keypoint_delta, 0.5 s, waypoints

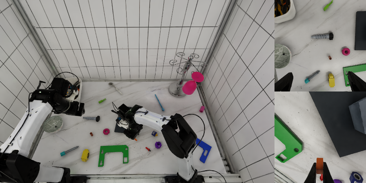R -35 831 363, -8 100 -3, 57 8 82, 11. L -341 662 429, 4 94 34, 99 1 -13, 94. Camera 893, -1 76 65, 100 1 0

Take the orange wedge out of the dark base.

R492532490561498486551494466 L499500499501499501501500502
